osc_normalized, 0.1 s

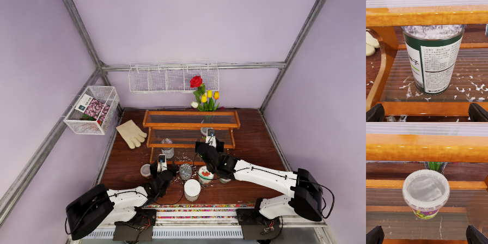R 314 -65 220, 93 -2 -36, -1 -100 1, 92. L 254 171 88, 93 -1 -36, -2 -100 -3, 92. Camera -123 59 891, 64 1 -77, 0 -100 -1

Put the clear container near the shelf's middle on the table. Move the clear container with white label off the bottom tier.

[0.000, 0.000, 0.000, 0.000, 0.000, 0.000, -1.00, 0.016, 0.005, -0.006, -0.007, 0.008, 0.012, -1.00]
